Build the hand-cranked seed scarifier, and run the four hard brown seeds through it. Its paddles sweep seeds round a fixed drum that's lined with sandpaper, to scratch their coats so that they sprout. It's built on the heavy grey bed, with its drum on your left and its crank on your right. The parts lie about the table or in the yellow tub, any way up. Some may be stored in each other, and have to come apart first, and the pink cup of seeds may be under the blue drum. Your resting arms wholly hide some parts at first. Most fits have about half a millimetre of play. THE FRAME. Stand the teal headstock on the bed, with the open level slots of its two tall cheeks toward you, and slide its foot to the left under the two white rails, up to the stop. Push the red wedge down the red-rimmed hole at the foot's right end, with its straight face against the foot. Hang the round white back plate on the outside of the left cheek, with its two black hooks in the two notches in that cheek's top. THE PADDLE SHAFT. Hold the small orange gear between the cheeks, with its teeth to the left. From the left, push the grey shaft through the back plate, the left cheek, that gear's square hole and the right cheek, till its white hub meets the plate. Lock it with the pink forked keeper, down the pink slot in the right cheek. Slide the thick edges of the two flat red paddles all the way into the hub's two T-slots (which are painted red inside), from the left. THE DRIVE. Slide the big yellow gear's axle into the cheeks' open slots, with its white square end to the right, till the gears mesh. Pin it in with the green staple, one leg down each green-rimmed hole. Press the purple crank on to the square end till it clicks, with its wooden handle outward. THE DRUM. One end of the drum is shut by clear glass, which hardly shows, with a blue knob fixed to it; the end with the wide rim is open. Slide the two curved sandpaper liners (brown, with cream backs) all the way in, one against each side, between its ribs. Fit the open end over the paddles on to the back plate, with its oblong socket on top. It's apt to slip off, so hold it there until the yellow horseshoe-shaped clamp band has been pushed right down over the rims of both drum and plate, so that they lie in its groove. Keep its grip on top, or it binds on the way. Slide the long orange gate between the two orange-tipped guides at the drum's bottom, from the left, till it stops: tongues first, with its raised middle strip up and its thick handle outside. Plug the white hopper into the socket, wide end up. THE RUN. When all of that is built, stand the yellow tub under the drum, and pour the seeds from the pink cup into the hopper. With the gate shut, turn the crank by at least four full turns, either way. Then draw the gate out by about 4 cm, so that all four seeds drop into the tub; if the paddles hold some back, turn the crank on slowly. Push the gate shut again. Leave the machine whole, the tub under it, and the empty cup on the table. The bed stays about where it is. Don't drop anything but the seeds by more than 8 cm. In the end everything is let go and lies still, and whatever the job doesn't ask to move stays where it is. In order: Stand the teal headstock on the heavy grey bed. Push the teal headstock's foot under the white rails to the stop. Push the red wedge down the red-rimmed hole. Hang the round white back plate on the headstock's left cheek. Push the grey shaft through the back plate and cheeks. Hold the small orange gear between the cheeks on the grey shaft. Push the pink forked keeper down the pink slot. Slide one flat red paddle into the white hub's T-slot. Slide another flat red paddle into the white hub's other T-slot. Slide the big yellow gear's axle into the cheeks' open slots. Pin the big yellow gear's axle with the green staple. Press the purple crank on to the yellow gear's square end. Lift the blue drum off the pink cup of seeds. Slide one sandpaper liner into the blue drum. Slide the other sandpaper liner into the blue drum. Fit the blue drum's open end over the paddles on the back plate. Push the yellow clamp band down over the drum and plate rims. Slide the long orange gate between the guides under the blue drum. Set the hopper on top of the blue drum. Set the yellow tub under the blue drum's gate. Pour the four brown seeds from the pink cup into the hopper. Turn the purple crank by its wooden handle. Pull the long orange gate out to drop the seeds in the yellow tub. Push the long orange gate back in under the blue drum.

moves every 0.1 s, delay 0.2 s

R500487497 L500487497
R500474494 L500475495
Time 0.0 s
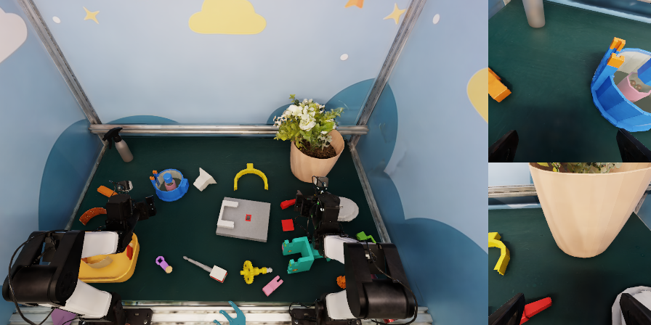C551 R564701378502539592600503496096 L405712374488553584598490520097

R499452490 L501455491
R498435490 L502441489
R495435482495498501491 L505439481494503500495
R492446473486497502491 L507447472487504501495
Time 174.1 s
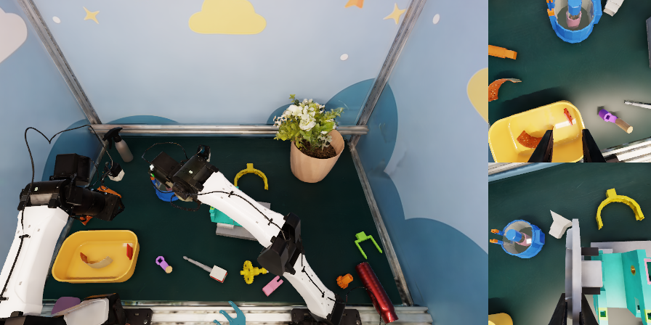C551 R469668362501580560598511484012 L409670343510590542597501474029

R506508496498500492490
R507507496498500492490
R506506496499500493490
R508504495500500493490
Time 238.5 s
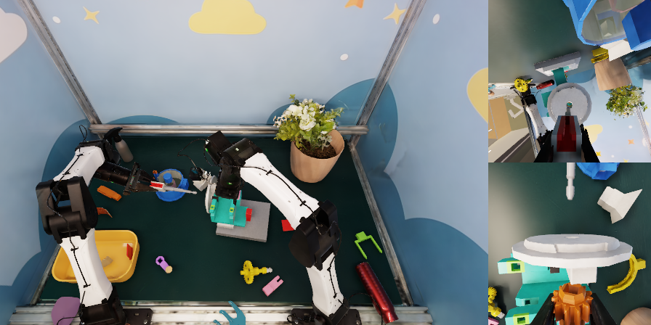C551 R487678364477595521514482597034 L429688374586550498518474595022

R500495501
R501496499
R501497499
hold
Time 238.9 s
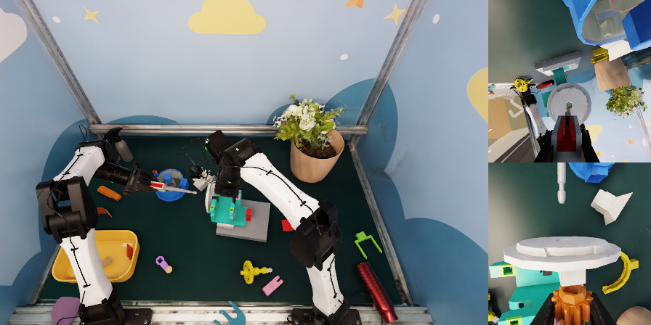C551 R486677365477594524515479597034 L429688374586550498518474595022

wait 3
R500503500498500500490
R500506501496500501490
R500508501495500501490
R499510500494500501490
R499511500494500501490
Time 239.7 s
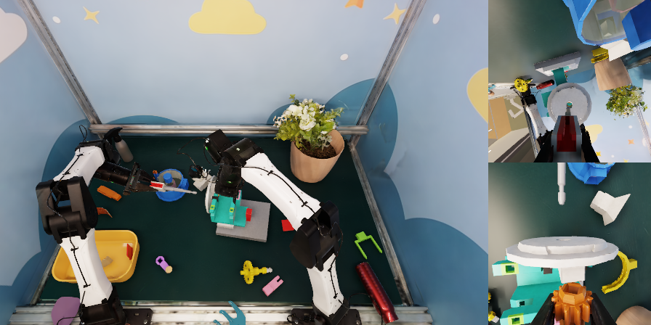C551 R486677365476594525515478596034 L429688374586550498518474595022

R500512502494500500490
R500512503495500500490
R500511503496500500490
R499511503496500499490
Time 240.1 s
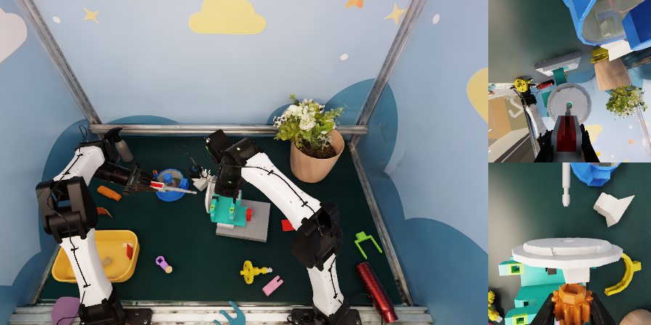C551 R486677364475594522515481597034 L429688374586550498518474595022

R499511503496500499490
R499511503496500499490
R500511502497500499490
R500507501
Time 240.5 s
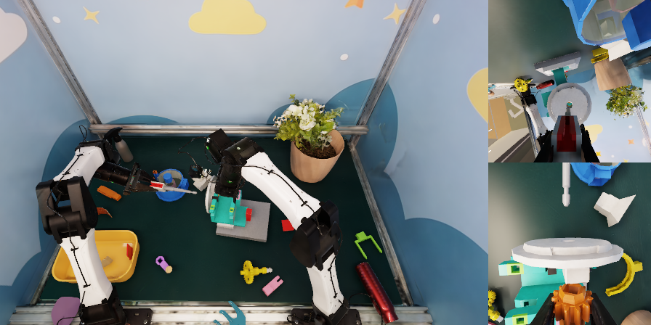C551 R486677364474594521515482597034 L429688374586550498518474595022

R500502500
hold
hold
hold
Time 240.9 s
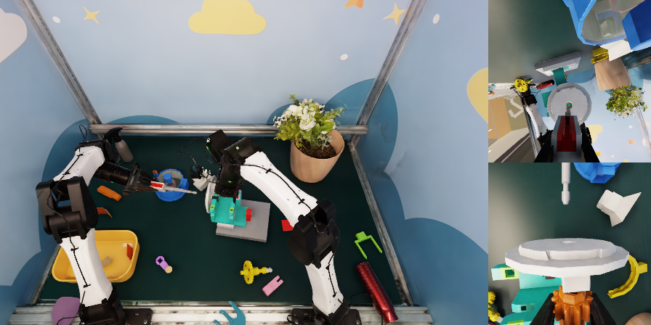C551 R486679365475595519515484598034 L429688374586550498518474595022

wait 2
R498502501499500500490
R496504501498500500490
R496506501497500500490
R498508500496500500490
R500507499495500501490
R501508499495500501490
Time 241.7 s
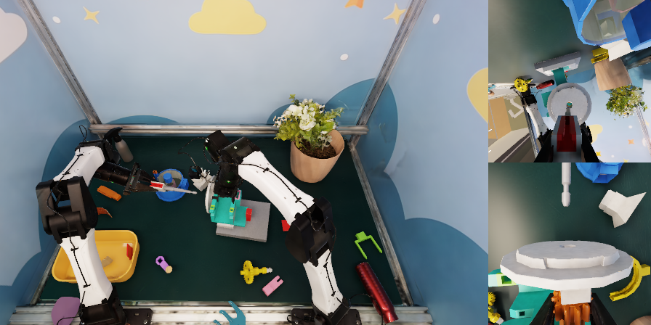C551 R485681366475595517515486598034 L429688374586550498518474595022

R501510498495500501490
R500512498495500501490
R499512497494500500490
R500513497494500501490
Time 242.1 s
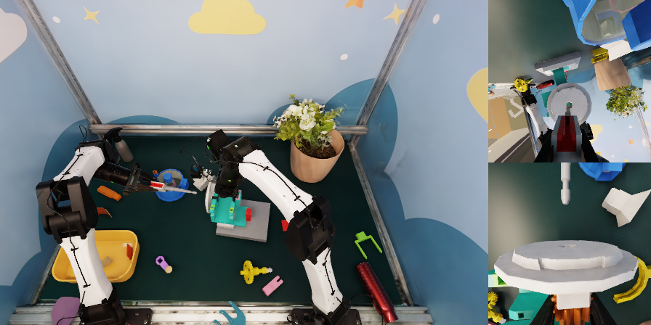C551 R485682366474596514515490598034 L429688374586550498518474595022

R500513497494500500490
R500511497494500501490
R500511497494499501490
R499511497494499501490
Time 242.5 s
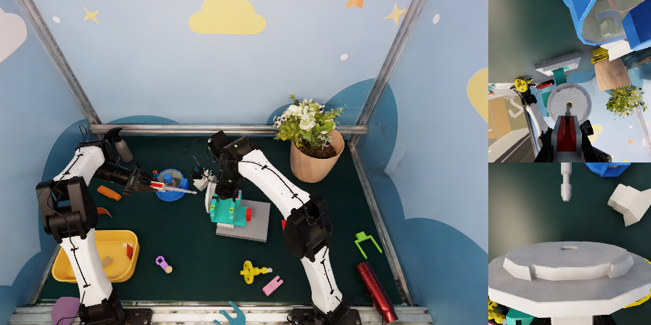C551 R485685366474596509516495599034 L429688374586550498518474595022

R500508497496499501490
R500504497
R500501497
R500501497
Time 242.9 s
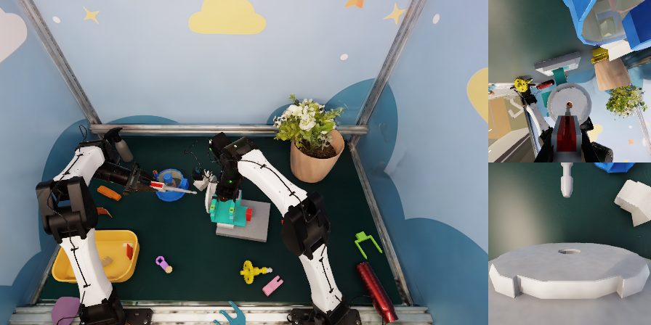C551 R485688366473596505516499599034 L429688374586550498518474595022

R500501497
R500501497
R500501498
hold
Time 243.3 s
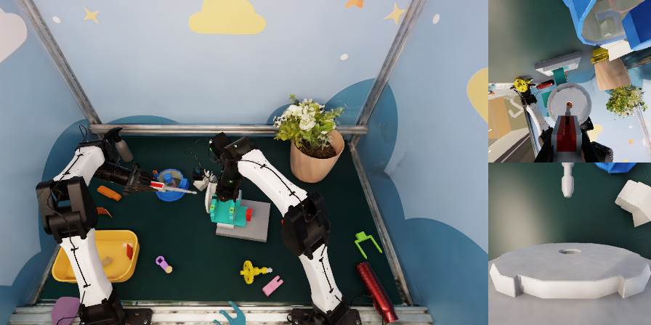C551 R485689365473596504515500599034 L429688374586550498518474595022

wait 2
R500498500
R500498501
R500498500
R500497500
R500498500
R500497500
R500498500
R500497500
R500498500
R500498500
R500498500
R500498500
R501498501
R501498501
R500498500
L506500499
L512500498
L516500497499499499490
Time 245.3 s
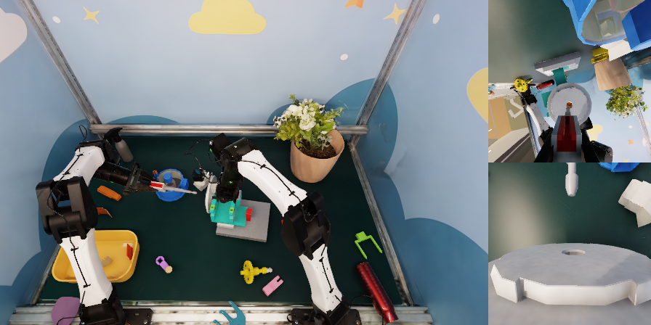C551 R485689365473596503515501599034 L429688374586550498518474595022

L515496498
L512491500
L510489501503499500490
L510490499503499500490
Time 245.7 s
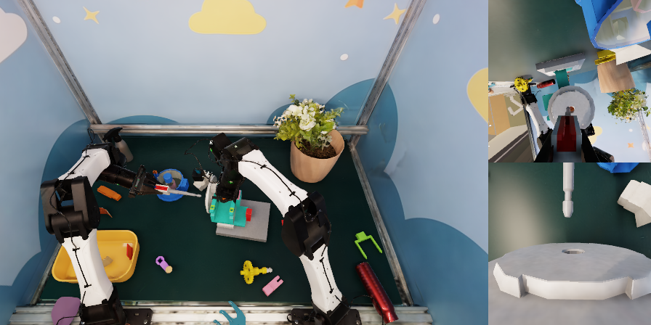C551 R485689365473596504515501599034 L432690373587550495518478596022

L511491498
L511492498502499499490
L509491500502499499490
L506491501503499499490
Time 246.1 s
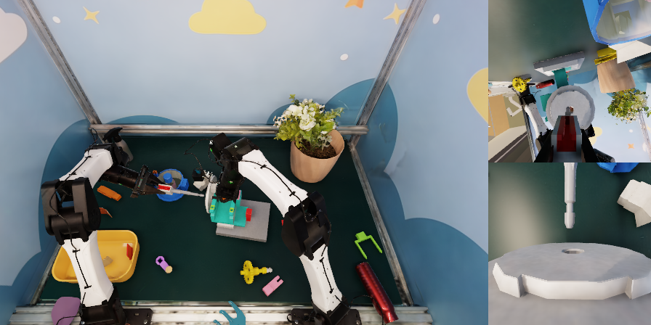C551 R485689365473596504515500599034 L435690373586550496518478596022

L504491501503499499490
L503491500503499499490
L502491499503499499490
L502490499503500499490
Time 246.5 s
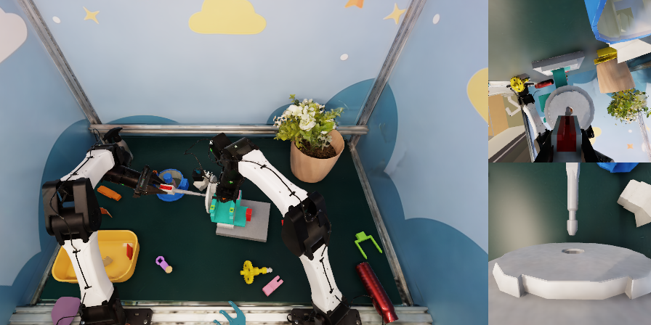C551 R485689365473596504515500599034 L436690373587550496517478596022

L502491500
L502495500
L501498500
hold
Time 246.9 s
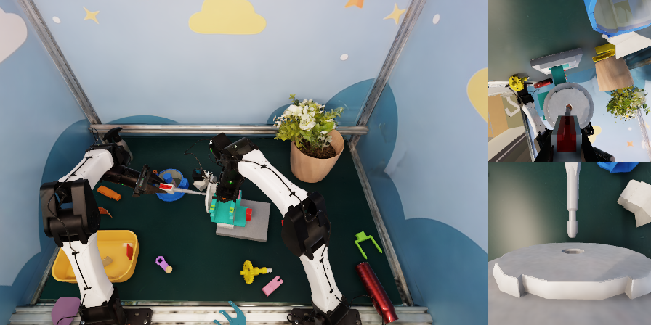C551 R485689365473596504515500599034 L437688373587549498516476596022

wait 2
L501499500
L503499500
L504499500
L505500499
L503501500
L502502500
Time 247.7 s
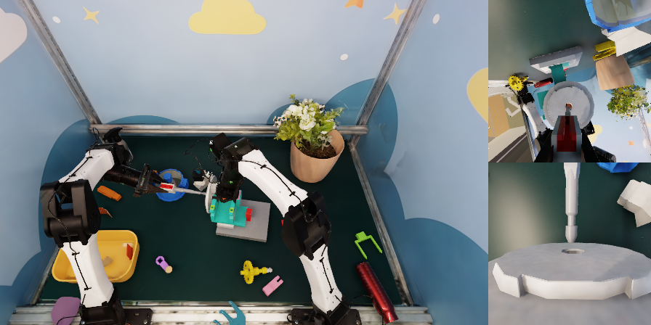C551 R485689365473596504515500599034 L438687373587549497517475595022

L501503500
L500503499
L500503499
L500503499
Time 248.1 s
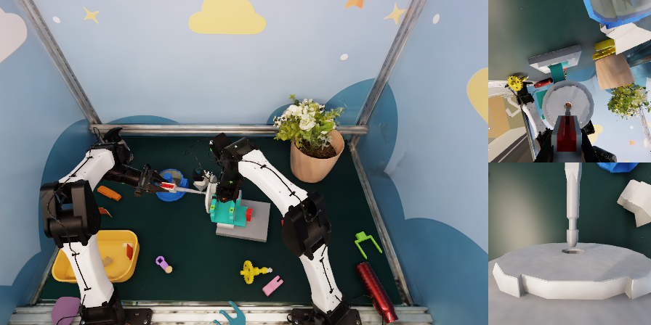C551 R485689365473596504515500599034 L438687373587549498517474595022

L500503499
L500502500
hold
hold
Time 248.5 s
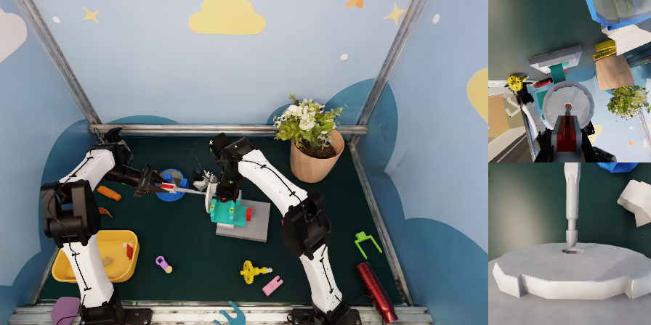C551 R485689365473596504515500599034 L438687372587549498517475595022

hold
L501500500
L503500500
L504500499
L505500499
L506500499
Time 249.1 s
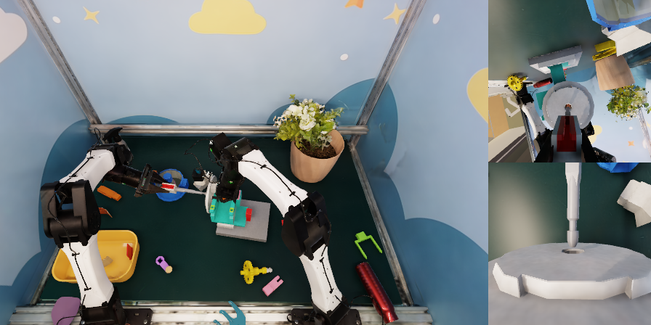C551 R485689365473596504515500599034 L439688373587549498517475596022

L507500499
L509499499
L509499499
L508499500
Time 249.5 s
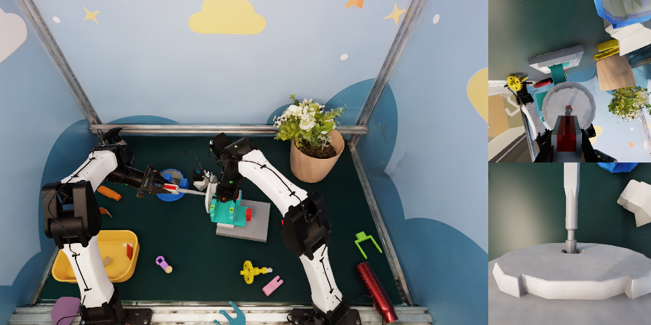C551 R485689365473596504515500599034 L441688372587549497517476596022

L508499500
L507499500
L507499501
L508499501
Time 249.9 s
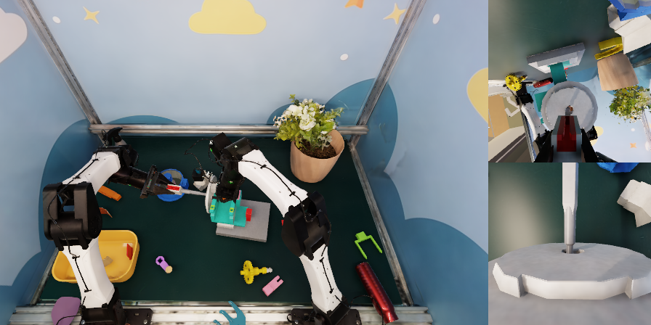C551 R485689365473596504515500599034 L444688371587549497517476596022

L508499501
L508500500
L508499500
L508499500
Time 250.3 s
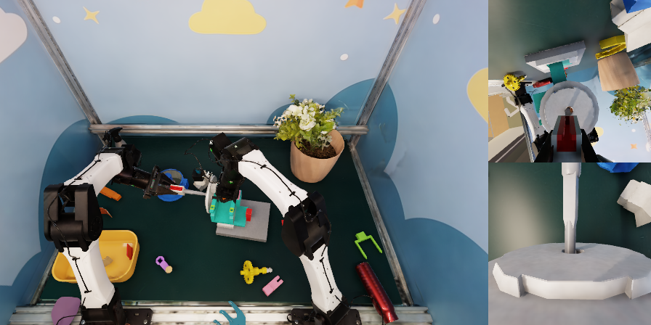C551 R485689365473596504515500599034 L446688371587549497517476596022

L507499501
L508499501
L509500500
L508500500
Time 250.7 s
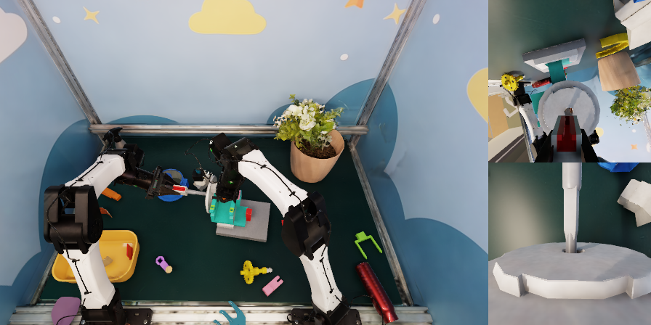C551 R485689365473596504515501599034 L448688371587549497517476596022

L509501500
L509501500
L508501500
L508500500
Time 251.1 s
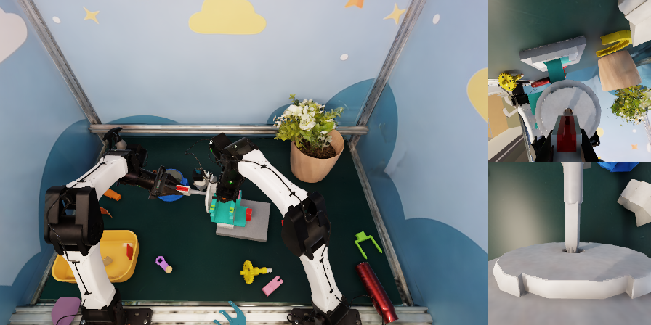C551 R485689365473596504515501599034 L451688370587549497516476596022

L508500500
L508500500
L508501500
L508501500
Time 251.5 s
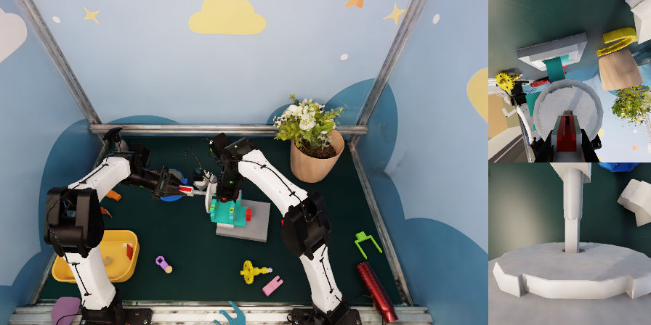C551 R485689365473596504515501599034 L454688370587549497516476596022

L508501500
L508501500
L508501500
L507501500
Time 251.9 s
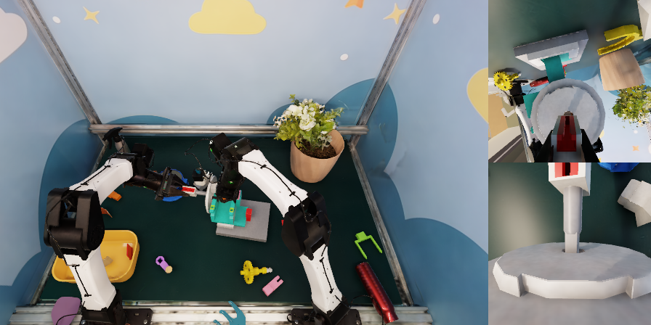C551 R485689365473596504515501599034 L456688369587548497516476596022

L508500500
L509500500
L509500500
L509500500
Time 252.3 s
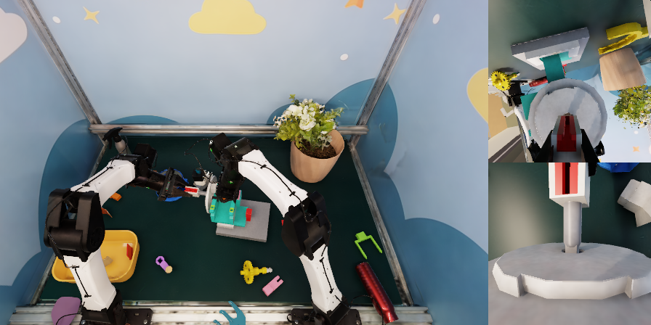C551 R485689365473596504515500599034 L459688369588548497516477596022

L509500500
L508500500
L510500500
L513501500
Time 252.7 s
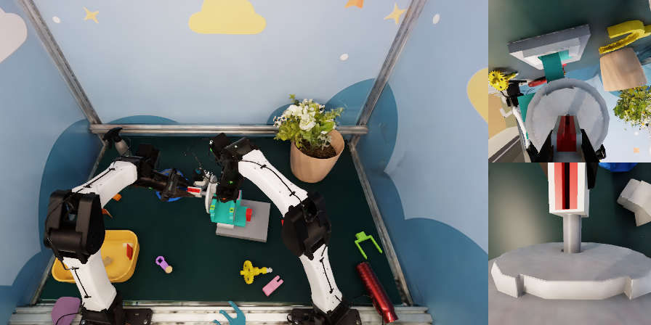C551 R485689365473596504515500599034 L461688369587549498515477596022

L514501500
L516501499
L519501499
L521501499502502500490
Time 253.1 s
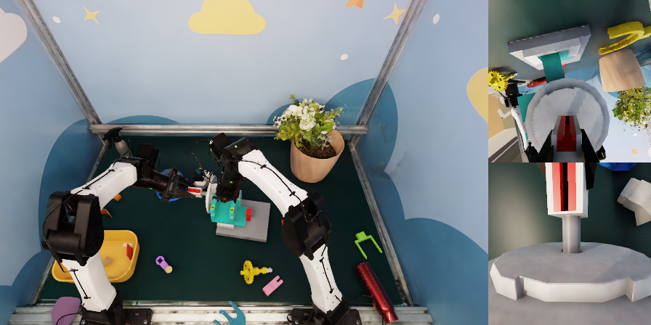C551 R486689365473596504515500599034 L461687368587549499514477596022

L500500500500500500490
L500500500
L495500499
L496500499
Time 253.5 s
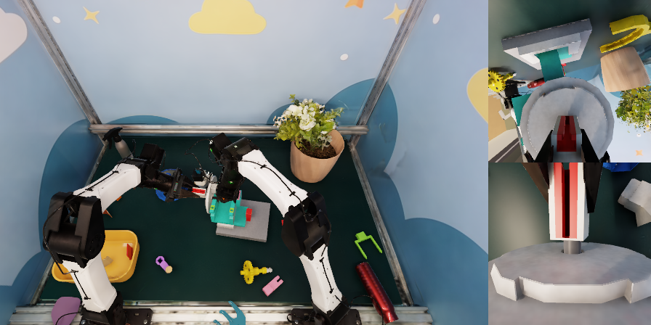C551 R485689365473596504515501599034 L465687368587550498516476596022

L496500499
R501500500500500499507 L496500499499500500507
L496500499
L496500499
L496500499
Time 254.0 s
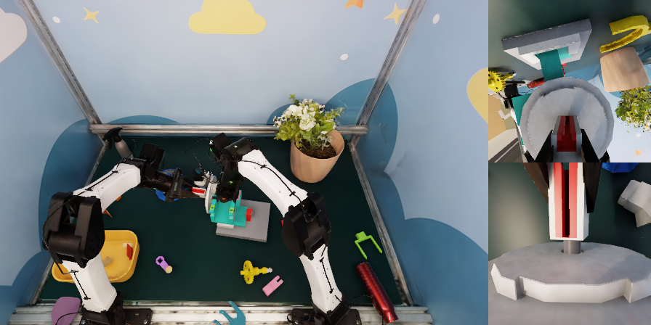C551 R485689365473596504515501599034 L465687368587549498515476596022

L496500499
L497500499
L498500499
hold
hold
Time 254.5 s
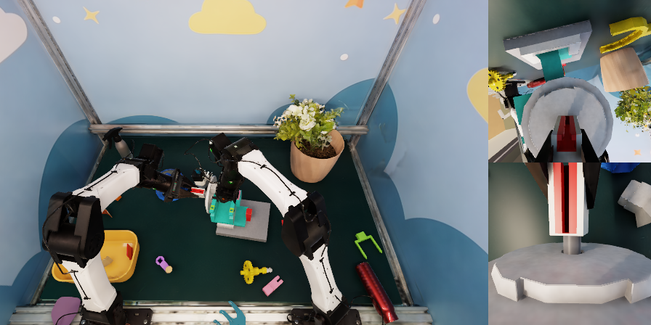C551 R485689365473596503515501599035 L464687368587549498515477596022

hold
L499501500
L498502502501500500500
L501502502
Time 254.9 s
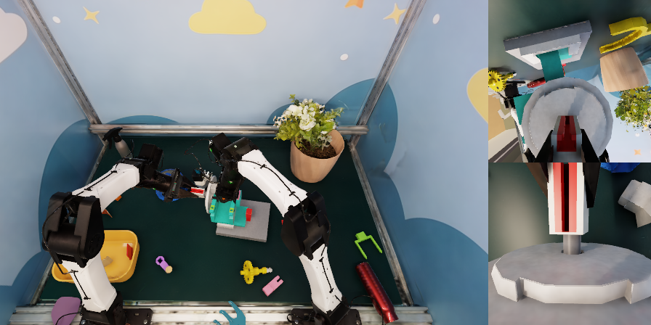C551 R485689365473596503515501599035 L464687368587549498515476596022

L504503502
L507503501
L510503500
L511503500
L511502501501501500500
